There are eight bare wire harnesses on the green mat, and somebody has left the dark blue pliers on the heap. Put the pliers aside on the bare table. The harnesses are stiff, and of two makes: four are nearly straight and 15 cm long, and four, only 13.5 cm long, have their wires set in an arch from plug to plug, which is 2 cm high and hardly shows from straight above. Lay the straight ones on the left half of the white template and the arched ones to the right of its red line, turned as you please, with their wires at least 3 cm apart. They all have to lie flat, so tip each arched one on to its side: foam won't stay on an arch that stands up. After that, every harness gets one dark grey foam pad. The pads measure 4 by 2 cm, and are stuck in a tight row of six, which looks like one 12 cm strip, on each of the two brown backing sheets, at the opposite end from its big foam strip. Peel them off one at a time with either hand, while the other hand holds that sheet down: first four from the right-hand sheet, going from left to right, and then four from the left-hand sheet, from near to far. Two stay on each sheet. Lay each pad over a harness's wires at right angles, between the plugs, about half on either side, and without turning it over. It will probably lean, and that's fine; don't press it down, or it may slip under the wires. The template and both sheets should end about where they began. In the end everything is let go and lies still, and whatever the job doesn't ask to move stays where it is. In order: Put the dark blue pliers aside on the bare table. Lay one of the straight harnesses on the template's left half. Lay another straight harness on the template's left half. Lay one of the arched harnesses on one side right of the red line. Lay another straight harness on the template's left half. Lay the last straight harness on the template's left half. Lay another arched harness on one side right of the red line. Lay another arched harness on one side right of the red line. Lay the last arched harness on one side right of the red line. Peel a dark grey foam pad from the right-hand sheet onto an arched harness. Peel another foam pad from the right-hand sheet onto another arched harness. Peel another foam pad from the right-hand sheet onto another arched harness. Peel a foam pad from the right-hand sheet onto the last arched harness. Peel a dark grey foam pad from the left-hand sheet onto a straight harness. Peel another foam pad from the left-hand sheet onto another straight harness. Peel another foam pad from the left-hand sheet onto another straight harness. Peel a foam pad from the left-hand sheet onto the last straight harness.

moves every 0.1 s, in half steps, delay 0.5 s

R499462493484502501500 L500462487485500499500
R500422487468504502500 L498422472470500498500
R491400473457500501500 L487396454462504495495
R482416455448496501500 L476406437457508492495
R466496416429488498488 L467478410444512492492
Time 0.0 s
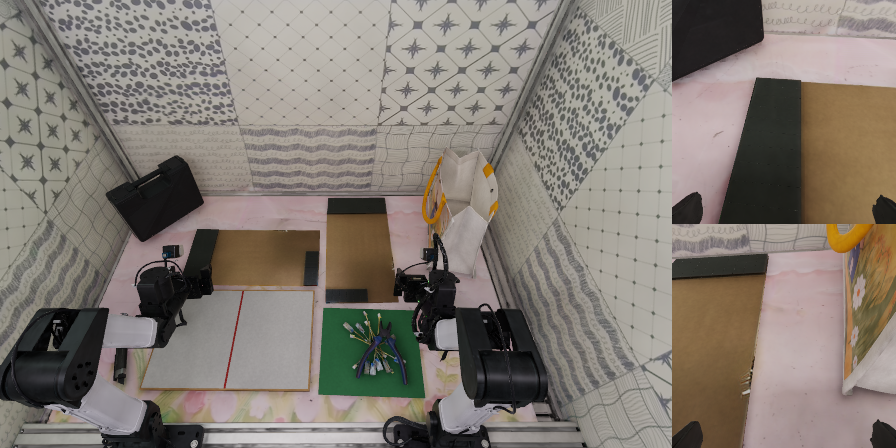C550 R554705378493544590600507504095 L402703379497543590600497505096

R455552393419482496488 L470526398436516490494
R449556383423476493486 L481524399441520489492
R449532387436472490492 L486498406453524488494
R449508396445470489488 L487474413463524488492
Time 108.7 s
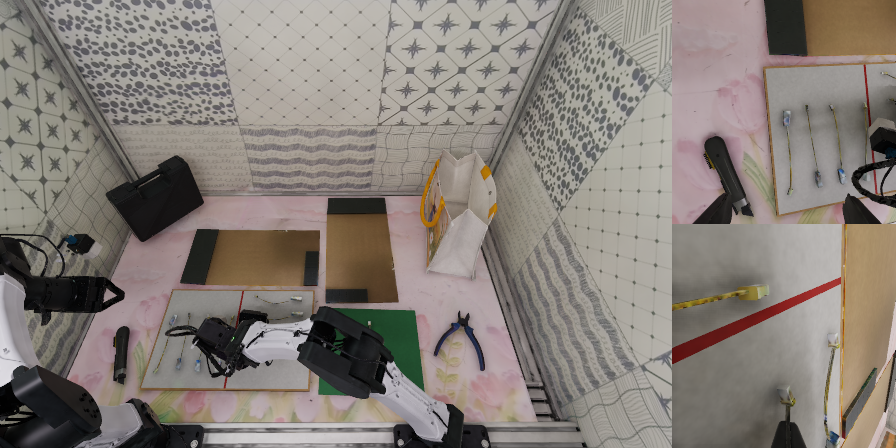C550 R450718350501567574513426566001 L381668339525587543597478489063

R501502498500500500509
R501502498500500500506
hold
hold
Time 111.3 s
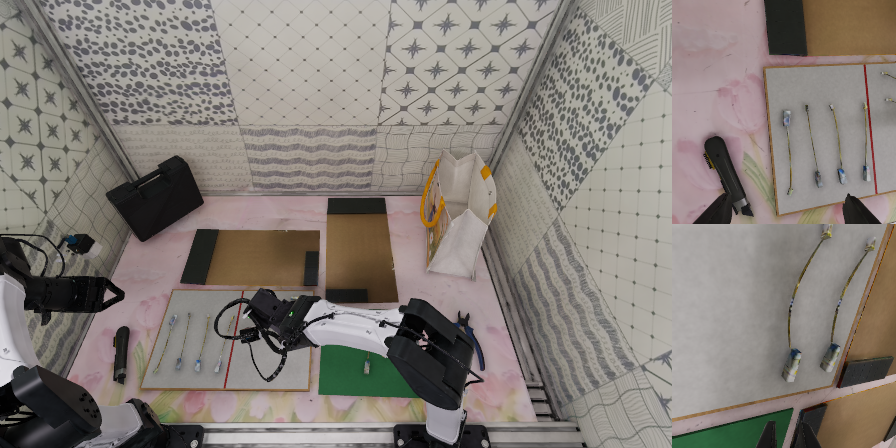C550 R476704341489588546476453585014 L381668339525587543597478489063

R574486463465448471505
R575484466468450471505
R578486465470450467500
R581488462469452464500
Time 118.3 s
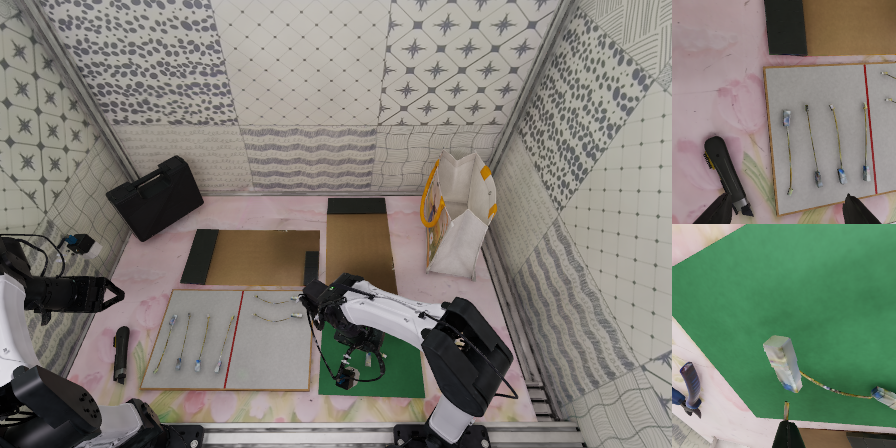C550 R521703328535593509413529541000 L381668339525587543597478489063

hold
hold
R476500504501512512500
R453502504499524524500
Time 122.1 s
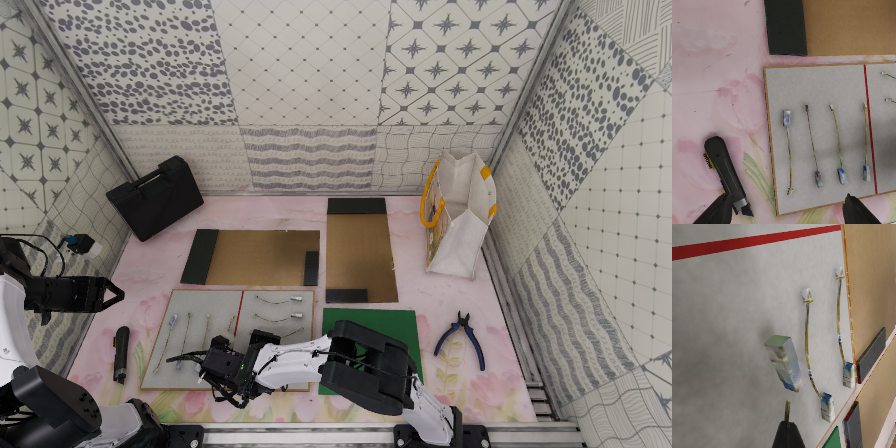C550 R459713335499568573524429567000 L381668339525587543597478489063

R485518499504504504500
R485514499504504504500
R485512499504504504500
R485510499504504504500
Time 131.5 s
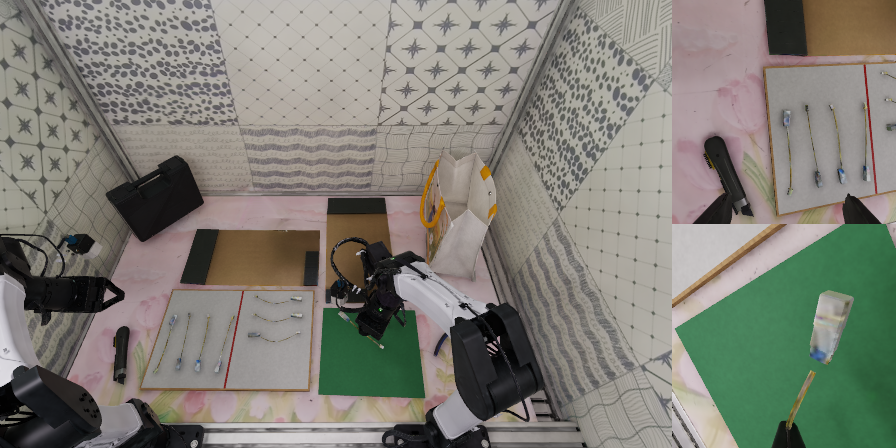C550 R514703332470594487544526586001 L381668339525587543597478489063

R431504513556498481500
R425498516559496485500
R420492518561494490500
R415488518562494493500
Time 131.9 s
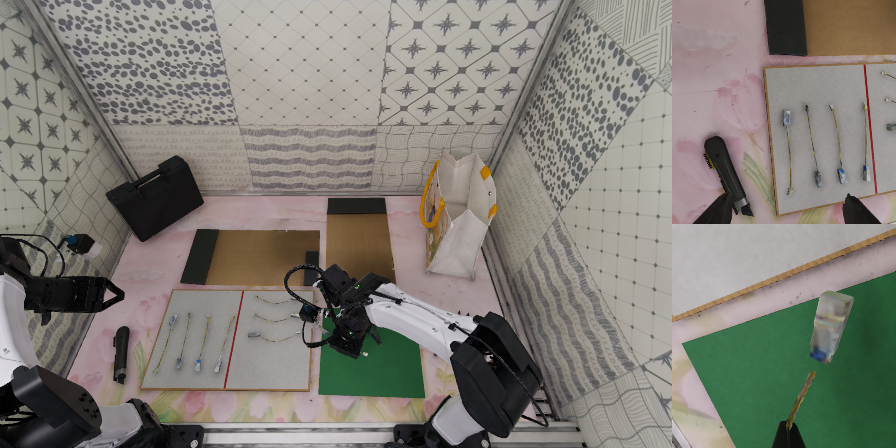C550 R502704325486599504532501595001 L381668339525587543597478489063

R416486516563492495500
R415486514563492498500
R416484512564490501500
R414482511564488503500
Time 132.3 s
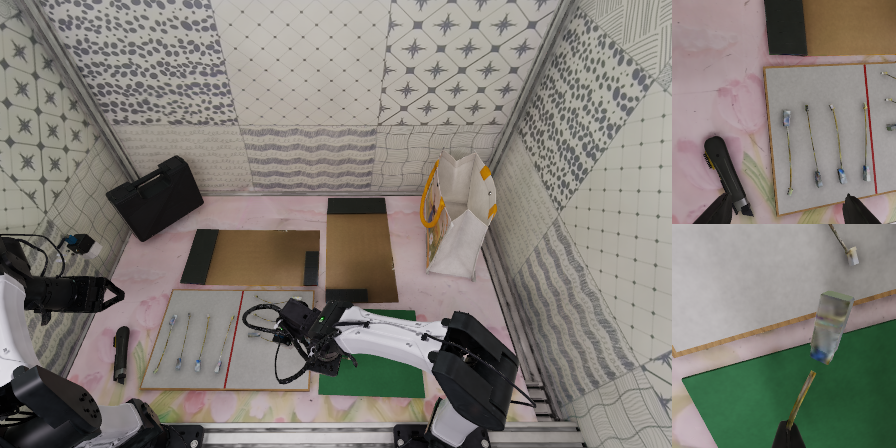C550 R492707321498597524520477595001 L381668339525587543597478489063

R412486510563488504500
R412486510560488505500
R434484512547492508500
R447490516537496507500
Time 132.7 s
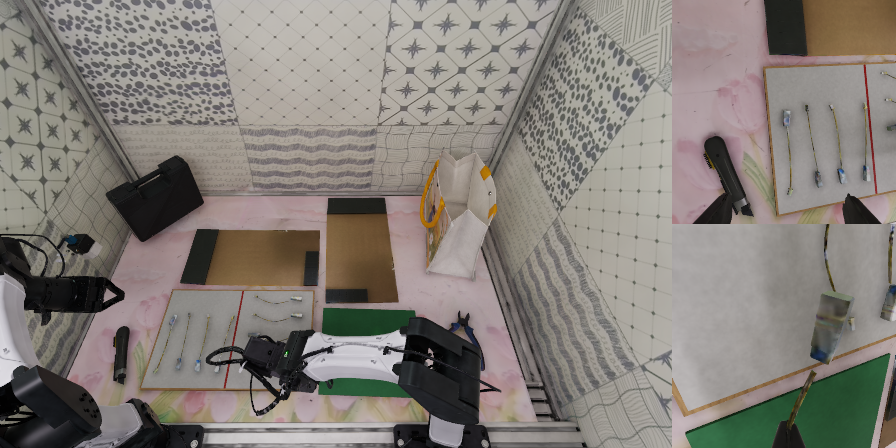C550 R480708319501589546507454588001 L381668339525587543597478489063

R457496519530498503500
R462494517524500505500
R468502511521498504500
R471502508519496503500
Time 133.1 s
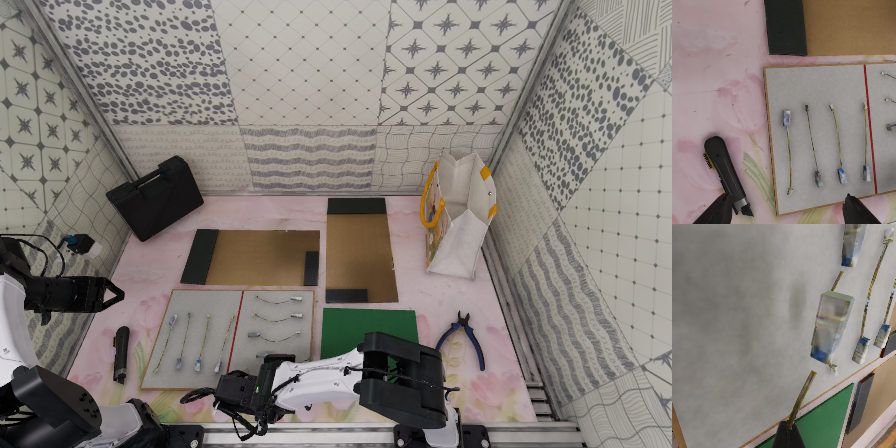C550 R469711317499576564495436576001 L381668339525587543597478489063

R472498506516496504500
R475500505516498504500
R477500506513498504500
R478498505513500504500
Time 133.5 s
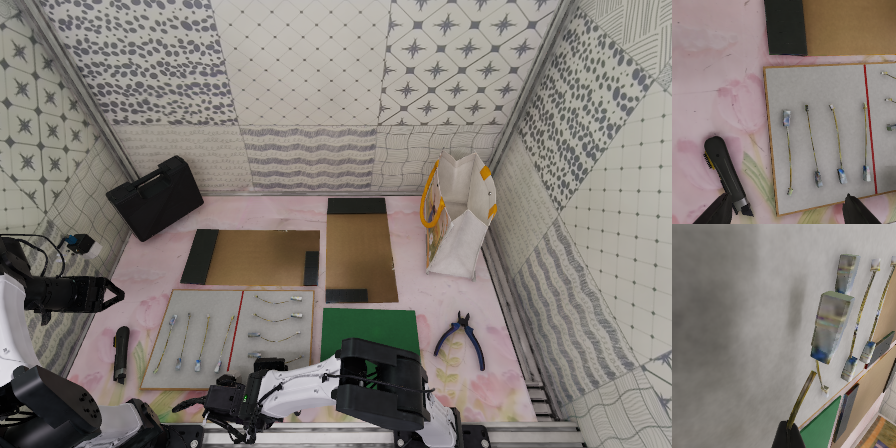C550 R466713319500572569493431572001 L381668339525587543597478489063

R479498505513500504500
R482498505513500504500
R487500505513498502500
R487502505513498502500
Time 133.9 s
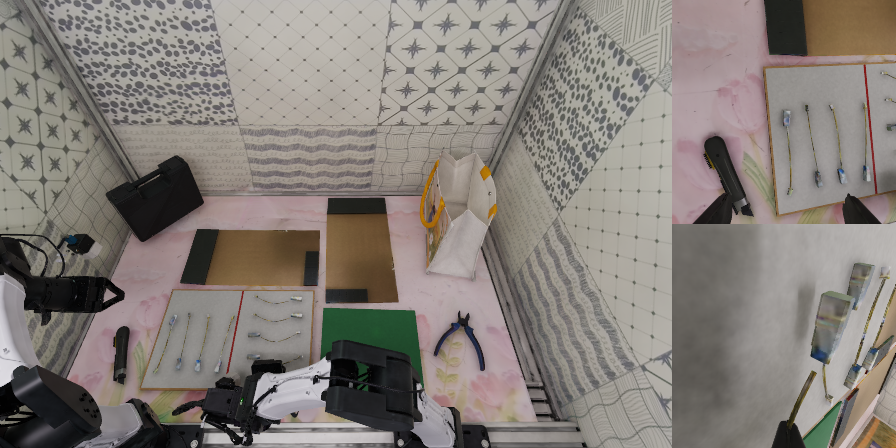C550 R465716319501571571491430571001 L381668339525587543597478489063

R487496505512498504500
R485492504513500506500
R484488505513500506500
R484488505513500506500
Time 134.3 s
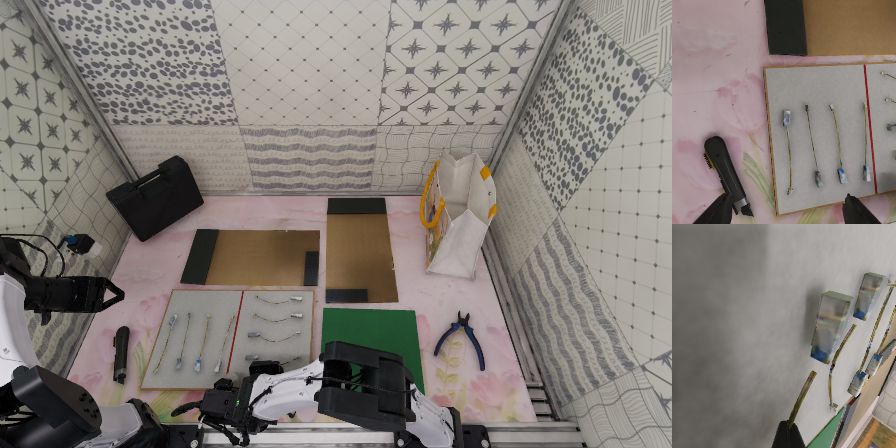C550 R464718320502571571490430570001 L381668339525587543597478489063

R485488504513500506500
R489488504513500506500
R489490504511500505500
R490492502508500506500
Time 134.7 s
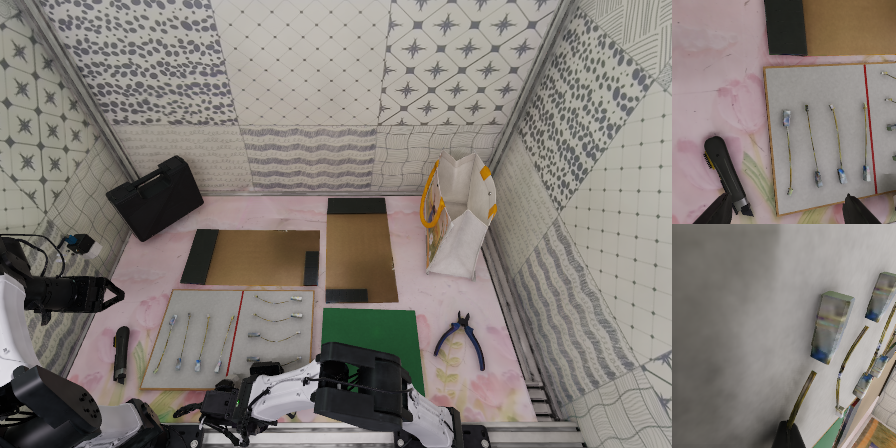C550 R464719320503571571489430571001 L381668339525587543597478489063

R494496504504500504500
R496498503
hold
hold
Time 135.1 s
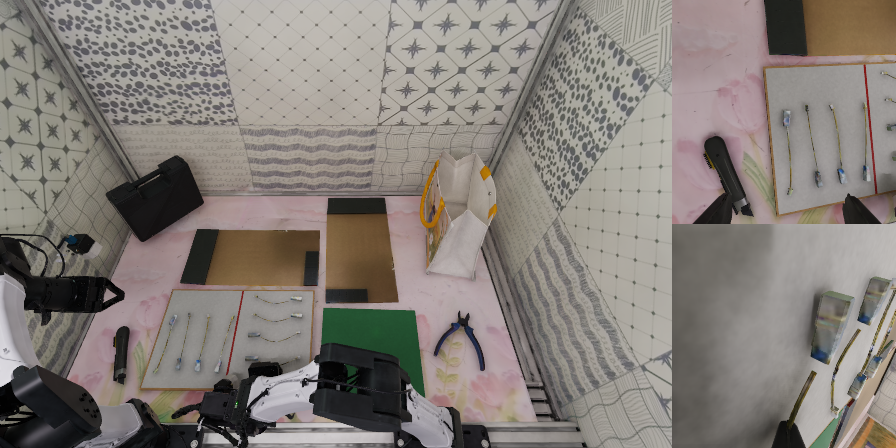C550 R463718320502568573489428568001 L381668339525587543597478489063

hold
hold
R503502499
R503502499
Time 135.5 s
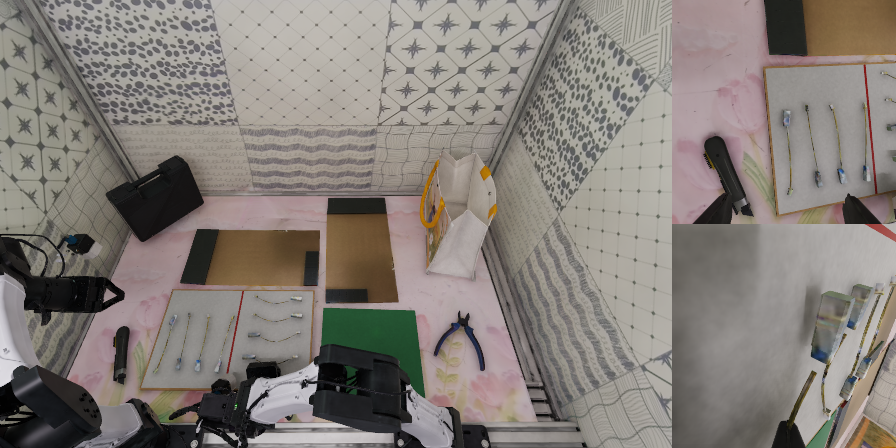C550 R462717320500566575490426566001 L381668339525587543597478489063

R503502499
R503502499
hold
R503502499498500499514
R503502499498500499510
R503502499498500499506
R503502499
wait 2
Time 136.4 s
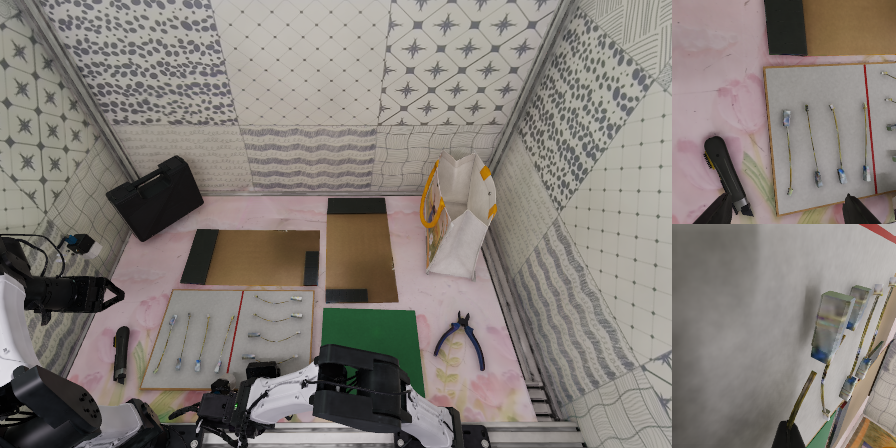C550 R462717320500566575490426566003 L381668339525587543597478489063

hold
R501498485
R502496470
R508468462
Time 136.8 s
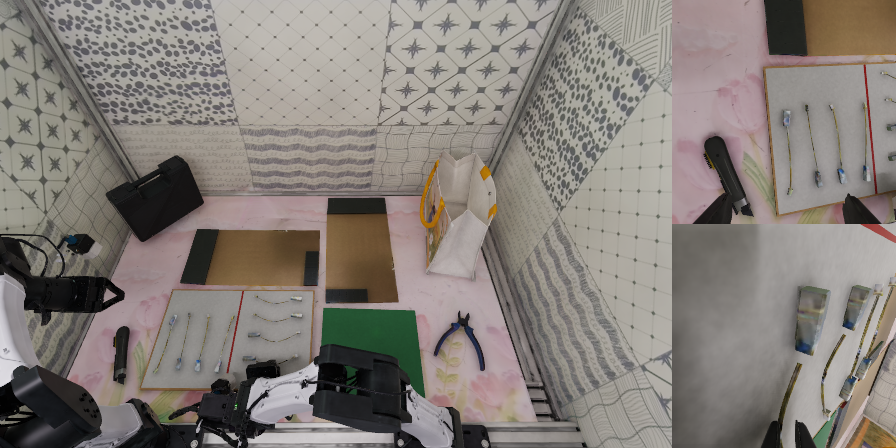C550 R462717320500566575490426566010 L381668339525587543597478489063

R512440459
R509438473
R521420490498506508500
R536414500496508512500
R546418503496508512500
R562440520490516515500 L528510507501510503500
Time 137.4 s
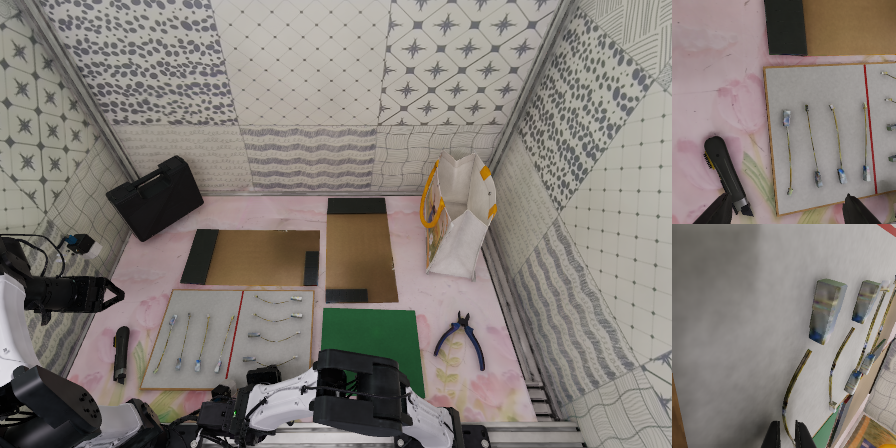C550 R464717316502567574487426566010 L381668339525587543597478489063

R570464535486524520500 L555520514503520504500
R576486549480532526506 L575528519504528506500
R571492555478534531506 L576526522507528508500
R559492552479532539506 L568524525510526512500
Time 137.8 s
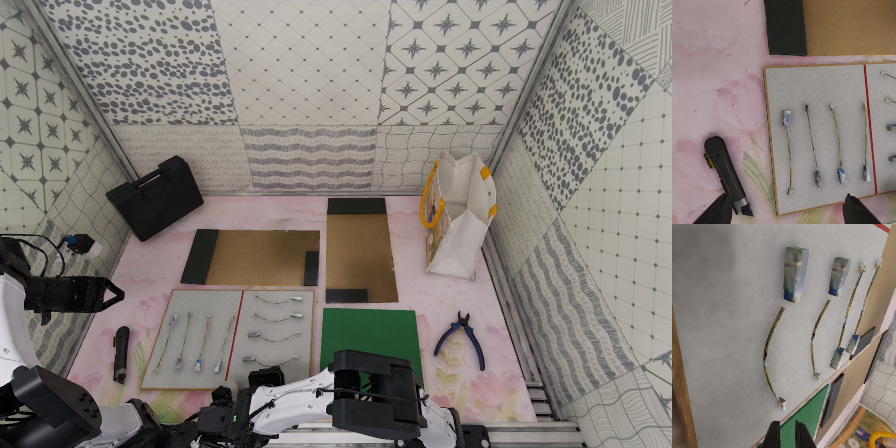C550 R468706314501567574491426567010 L381668339525587543597478489063

R549492549480530544500 L566526528511524510500
R545494549484528546505 L565526530511524510500
R544494551486528547500 L566526533511522510500
R540492554488526547505 L568524534513522511500
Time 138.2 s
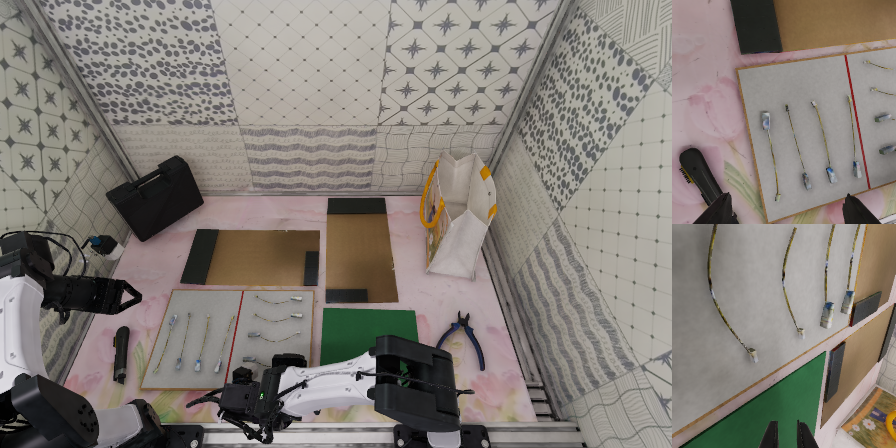C550 R482704321506573568506432573015 L392672340531587538594477475063

R538492554489524548500 L567524536513522509500
R535490555494520548505 L567522536514522507500
R534488557496518549500 L566524537514522507500
R531488558498516548500 L570528539514524507500
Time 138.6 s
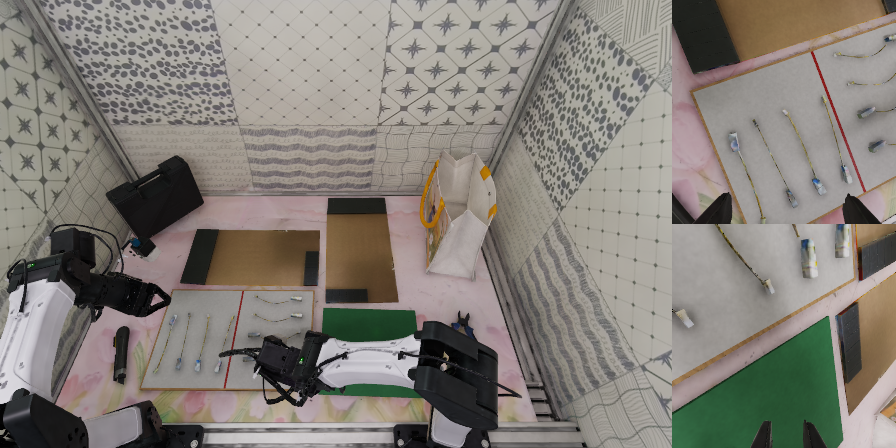C550 R493704328506579561528440575019 L404677342534587535590480460063

R530484562503514548500 L570532539513524506500
R529484563505512547506 L572532540513524504500
R530482566508512546506 L573530543513524504500
R529478568513510546506 L575530542514524503500
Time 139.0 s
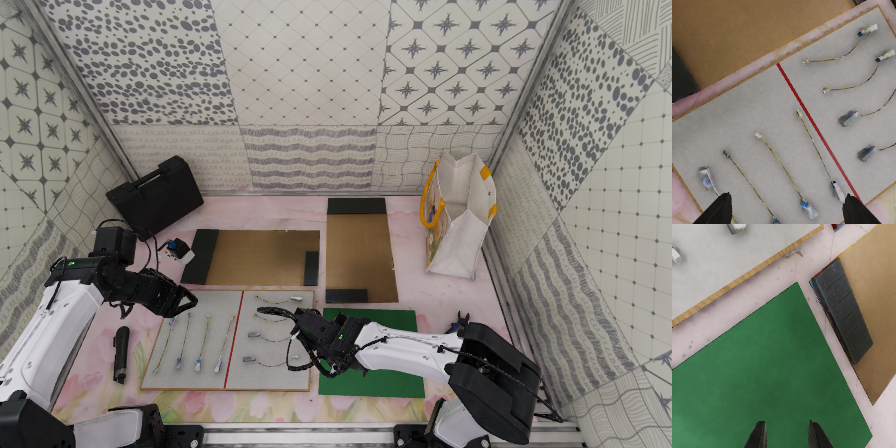C550 R506706338500584555554454570026 L419681345538587532581485444063

R528476570516508548500 L575528542514524503500
R529474572520506546500 L576526540517524502500
R530470575524506546500 L578526541517526502500
R528466579528506543506 L582524543518526500500
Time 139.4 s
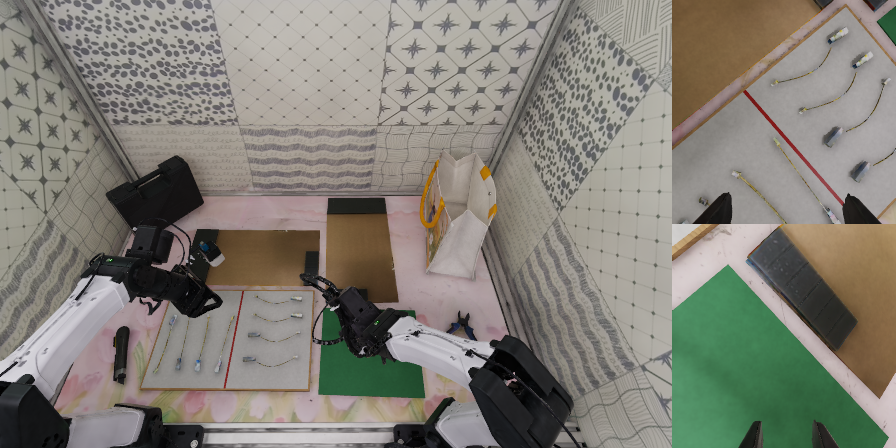C550 R518708346493584553572467561031 L431686349542587527571488431063

R530466580531504542506 L582522545518528500500
R527480580527502536505 L585514549521528499500
R526492582522502531500 L588508553523530498500
R504514573511496523500 L589508551524530496500
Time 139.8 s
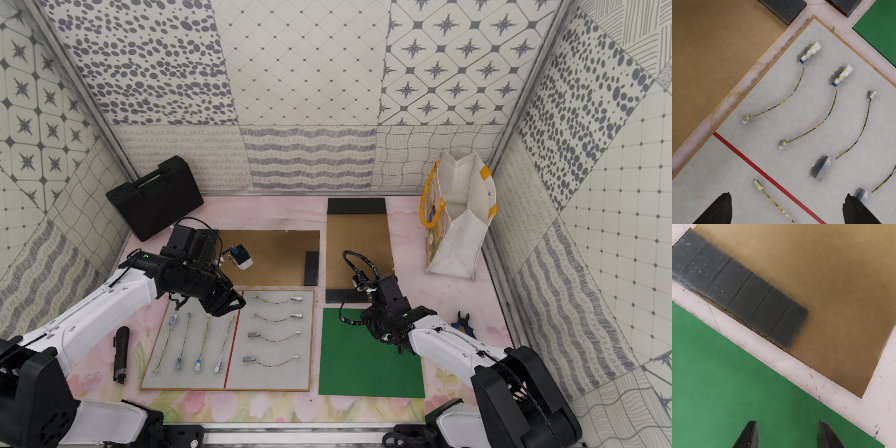C550 R529710354485581556584481550034 L444692351545586523560490420063

R489528568502494514500 L590512549522532495500
R480506559506490510500 L589514546521532495500
R481478551514492507500 L592514544519532494500
R485460539519492507500 L596514541517534493500
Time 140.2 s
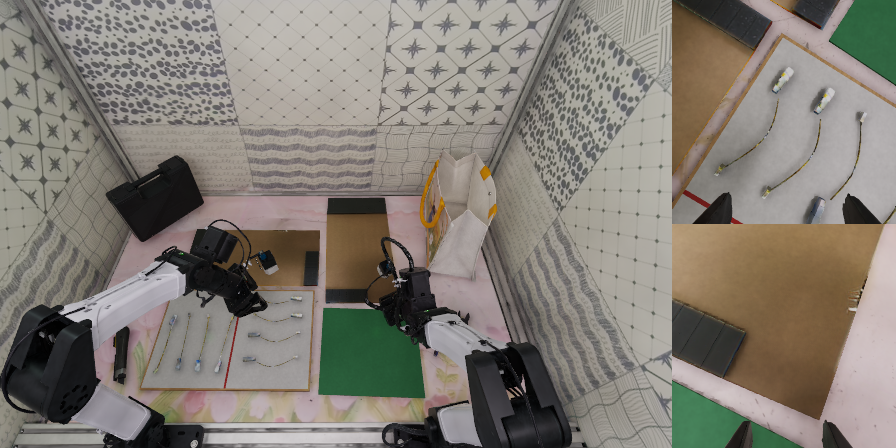C550 R538712363479575562591493540041 L456698354547586518547492412063

R485462535518494504500 L598514537518534491500
R488462534518494504500 L597516535516536490500
R488462534518494504500 L596518532515536492500
R492468530516496504500 L594522531513534491500
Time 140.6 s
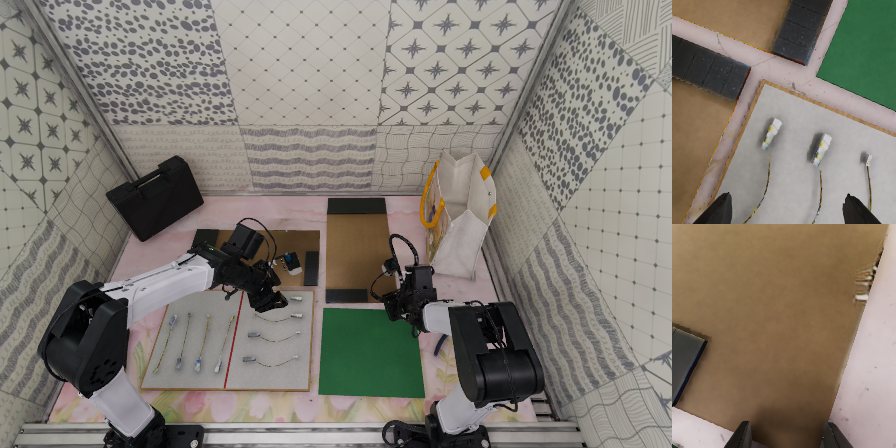C550 R538720367476579557592499540041 L469703359550586515533497406063

R493478519510496503500 L585526527511532492500
R496488507506498501500 L564522516508524493500
R499492502 L544528511504518496500
R500496500 L530530508501512498500
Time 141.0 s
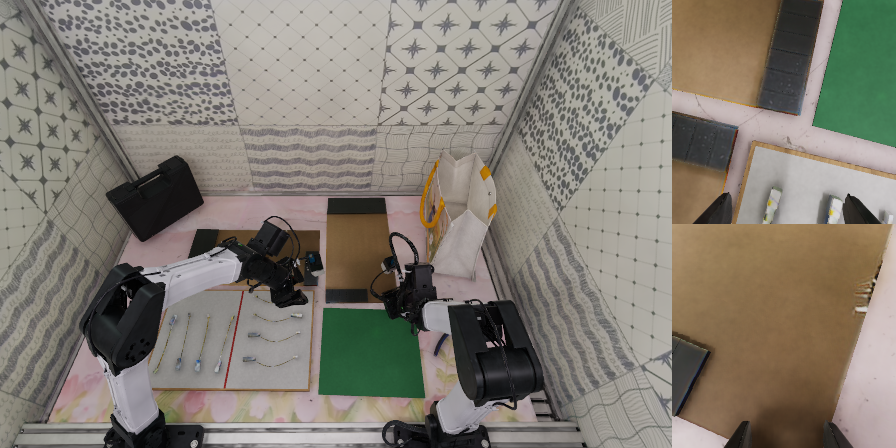C550 R537718369474577559591499541041 L482707363553584510518500402063

L527532509501510498500
L523530507498508499500
L519526503498508499500
L519520503499506497500
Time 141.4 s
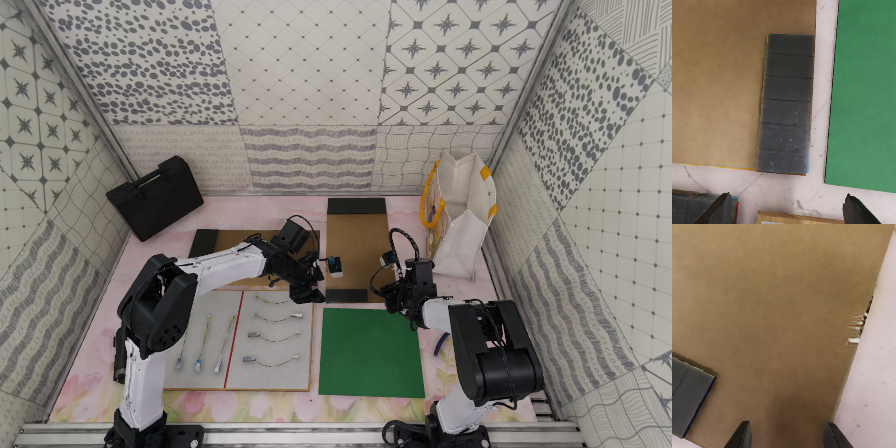C550 R536716372472573562591498542041 L491712366555583505506502400063

L515520501499506497500
R502504496 L513516500
R502504496 L515518501501506498500
R502504496 L514518503501504498500
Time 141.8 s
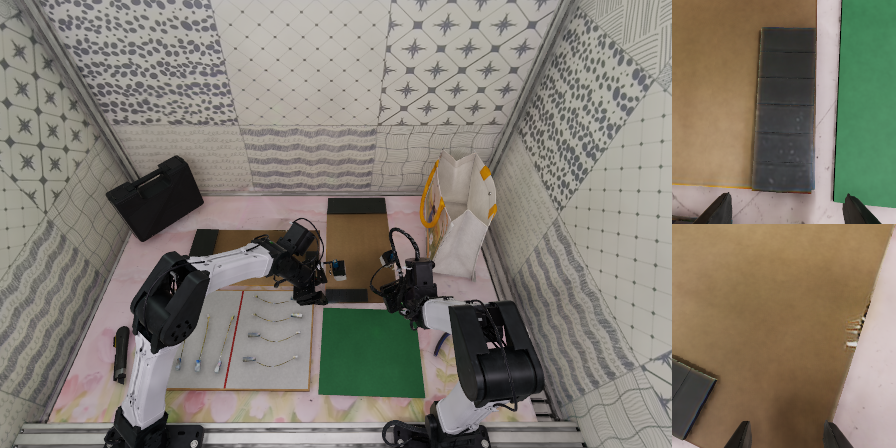C550 R536715372472573563591498542041 L493717367554584503504501400063

R502504496 L514518503501504498500
R502504496 L516514504
R502504496 L515510505
R502504496 L517506506502504496500
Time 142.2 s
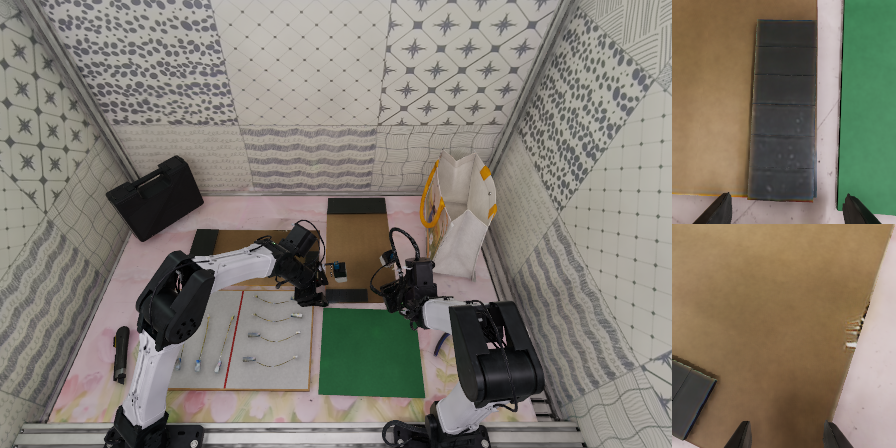C550 R536715372472573563591498542041 L493719367554584501503499400063

R501504498 L515504505502504496500
L515504505502504496500
L514504503
L513504502
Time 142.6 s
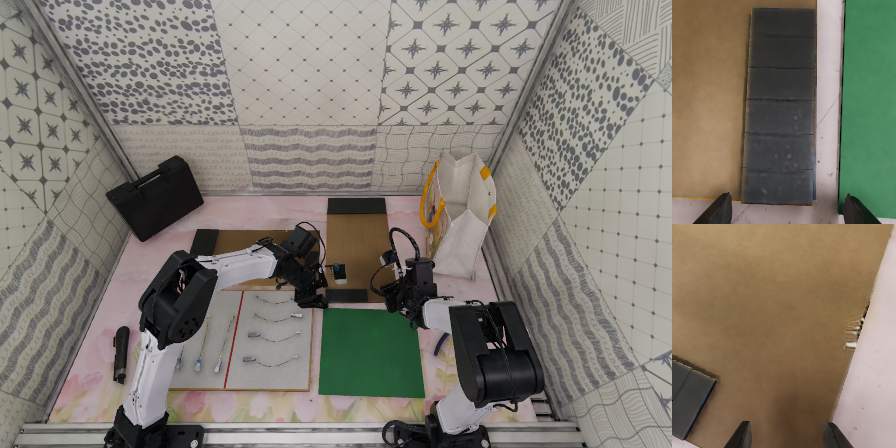C550 R536715372472573563591498542041 L493721366553585500503498400063

L509502500
L506498501
L504498502
hold
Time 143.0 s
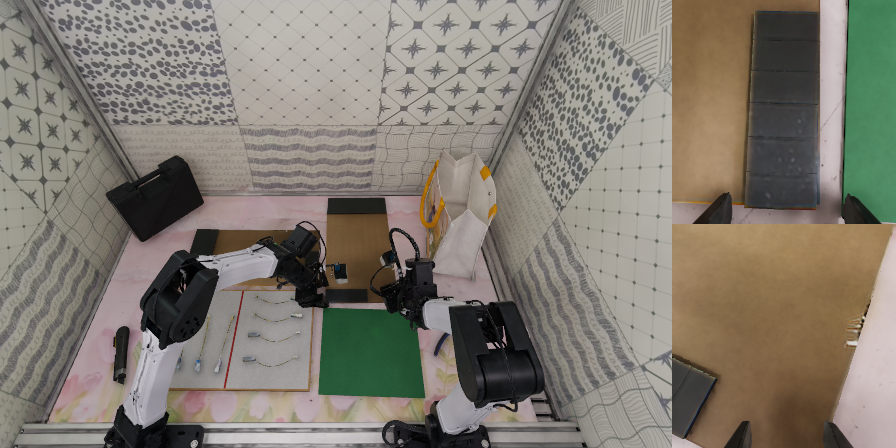C550 R536715372472573562591498542041 L494721367553585500503498400063

hold
hold
hold
R500514500494500499500
